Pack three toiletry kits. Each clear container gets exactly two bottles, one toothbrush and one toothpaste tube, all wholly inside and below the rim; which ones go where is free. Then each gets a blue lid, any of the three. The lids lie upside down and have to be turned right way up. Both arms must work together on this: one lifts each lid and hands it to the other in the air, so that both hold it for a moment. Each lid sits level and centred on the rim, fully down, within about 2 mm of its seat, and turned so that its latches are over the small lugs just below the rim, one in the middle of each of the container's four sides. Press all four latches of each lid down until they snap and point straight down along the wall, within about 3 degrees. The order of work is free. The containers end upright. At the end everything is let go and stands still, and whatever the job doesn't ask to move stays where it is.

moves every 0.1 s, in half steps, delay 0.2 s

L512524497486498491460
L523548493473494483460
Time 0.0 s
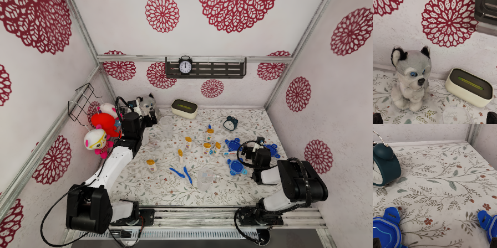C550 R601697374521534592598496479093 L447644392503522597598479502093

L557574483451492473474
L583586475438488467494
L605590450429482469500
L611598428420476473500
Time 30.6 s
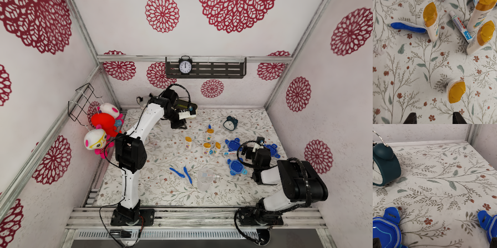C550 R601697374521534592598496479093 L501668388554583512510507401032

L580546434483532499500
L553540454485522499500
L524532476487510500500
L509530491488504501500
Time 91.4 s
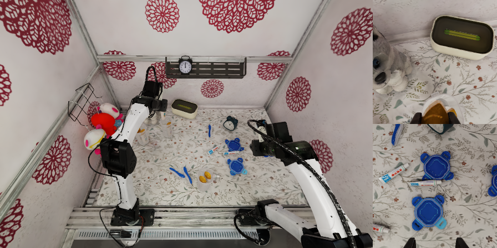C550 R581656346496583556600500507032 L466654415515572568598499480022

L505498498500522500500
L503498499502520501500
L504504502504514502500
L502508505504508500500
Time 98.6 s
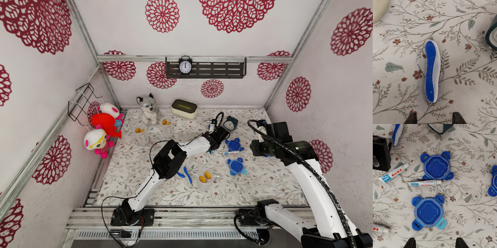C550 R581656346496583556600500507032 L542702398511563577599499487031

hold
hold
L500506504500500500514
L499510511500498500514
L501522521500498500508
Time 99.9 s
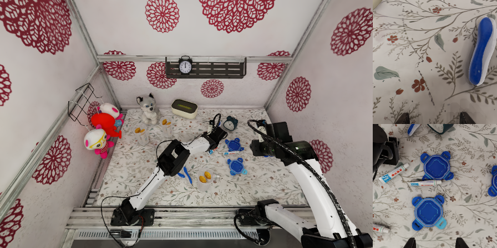C550 R581656346496583556600500507032 L541713406507563577600499492045

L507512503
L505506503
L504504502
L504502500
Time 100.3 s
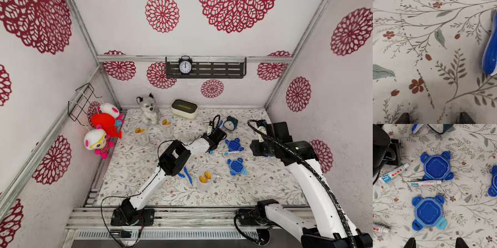C550 R581656346496583556600500507032 L541716406508562578600498492045

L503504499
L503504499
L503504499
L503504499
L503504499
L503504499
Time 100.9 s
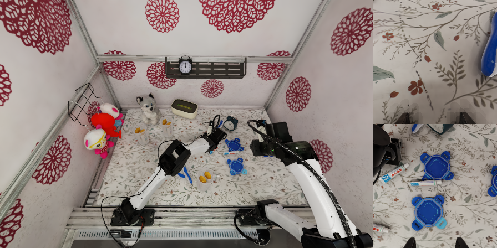C550 R581656346496583556600500507032 L541716407508562578600498492045

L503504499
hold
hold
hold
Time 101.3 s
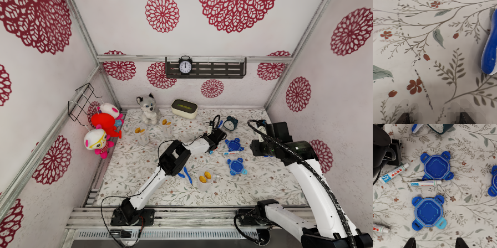C550 R581656346496583556600500507032 L541717407508562578600498491045

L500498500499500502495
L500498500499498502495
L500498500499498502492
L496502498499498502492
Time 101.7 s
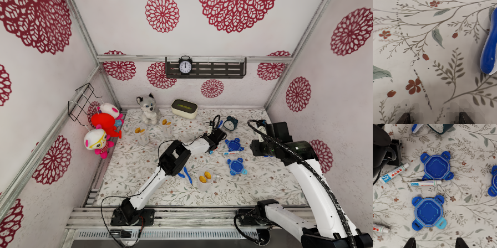C550 R581656346496583556600500507032 L542717407509563577600498490043

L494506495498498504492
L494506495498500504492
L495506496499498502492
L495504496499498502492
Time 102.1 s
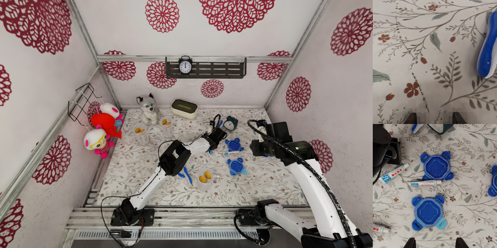C550 R581656346496583556600500507032 L542716407509562578600498490030

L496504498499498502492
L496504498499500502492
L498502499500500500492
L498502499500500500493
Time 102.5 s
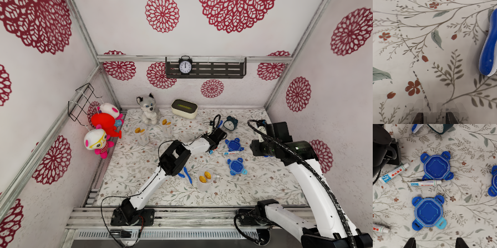C550 R581656346496583556600500507032 L542716407508563577600499491018

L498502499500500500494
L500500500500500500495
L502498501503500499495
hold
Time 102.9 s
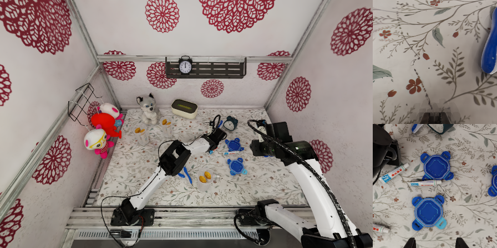C550 R581656346496583556600500507032 L542717406508563577600499491006

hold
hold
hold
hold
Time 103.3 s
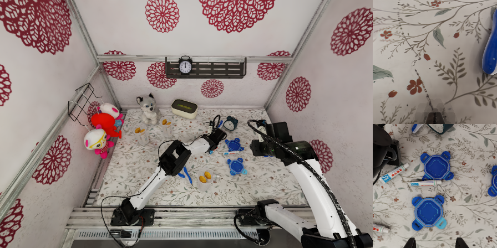C550 R581656346496583556600500507032 L541717407508563577600499491000

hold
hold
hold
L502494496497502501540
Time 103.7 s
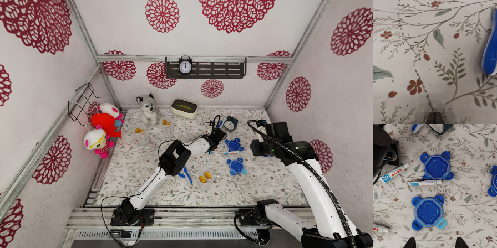C550 R581656346496583556600500507032 L541717407508562578600499491000

L503490495496504503540
L512474497496512503529
L522460499496520503506
L546440506500538500500
L568420510502554496500
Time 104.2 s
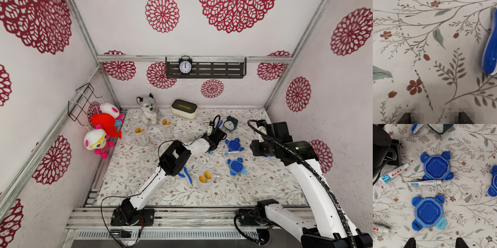C550 R581656346496583556600500507032 L541717407508562578600499491042

L575406520508562493500
L578392528516564490500
L558392532518548486500
L542396533518534484500
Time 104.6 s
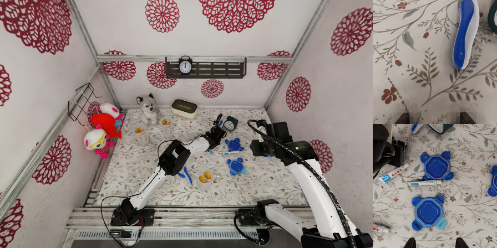C550 R581656346496583556600500507032 L547716406520565573596502472045

L531406523516520485500
L525412518513514486500
L524416514513510486500
L522416515511508485500
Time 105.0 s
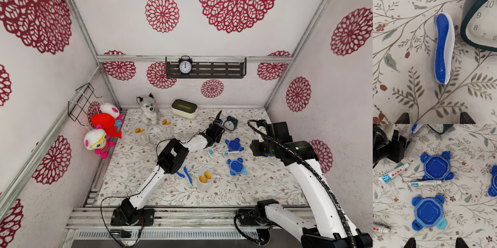C550 R581656346496583556600500507032 L551713409533563570590502456045

L520416514511506485500
L520416514511506485500
L516422514510504487500
L512440512509502491500
